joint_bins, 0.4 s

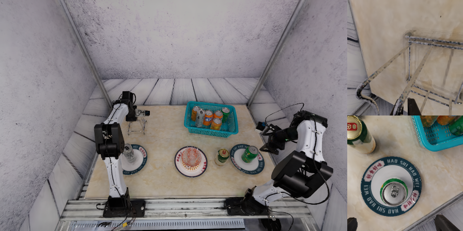R joints -37 89 86 -87 -26 -99, 257 -410 219, 28 33 -90, 86 -50 9, 88. L joints 2 124 108 -47 1 90, 530 322 120, 45 0 -89, -89 -2 -45, 4. Camera -139 55 875, 67 0 -75, -1 -100 -1

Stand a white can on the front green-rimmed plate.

128 128 128 128 128 128 254 131 143 148 123 125 121 0
